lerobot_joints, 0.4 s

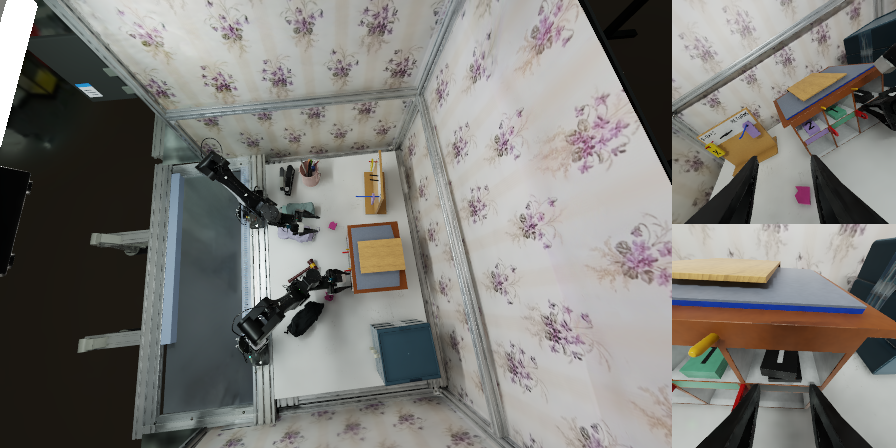R joints 40 111 41 49 39 11, 407 -95 101, 96 -1 -26, 0 -100 4, 47. L joints -43 63 17 42 -30 26, 297 138 214, 97 -23 -6, -23 -85 -47, 52. Camera 352 -168 1279, 3 27 -96, 99 -11 0
{"right_j1.pos": 39.9, "right_j2.pos": 110.9, "right_j3.pos": 41.1, "right_j4.pos": 48.8, "right_j5.pos": 39.1, "right_j6.pos": 11.5, "right_grip.pos": 52, "left_j1.pos": -43.4, "left_j2.pos": 63.1, "left_j3.pos": 16.8, "left_j4.pos": 41.6, "left_j5.pos": -29.9, "left_j6.pos": 25.6, "left_grip.pos": 58}

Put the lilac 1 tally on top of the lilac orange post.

{"right_j1.pos": 42.9, "right_j2.pos": 97.3, "right_j3.pos": 33.1, "right_j4.pos": 46.6, "right_j5.pos": 38.5, "right_j6.pos": 15.3, "right_grip.pos": 53, "left_j1.pos": -30.1, "left_j2.pos": 67.7, "left_j3.pos": 32.0, "left_j4.pos": 17.3, "left_j5.pos": -17.2, "left_j6.pos": 14.4, "left_grip.pos": 64}
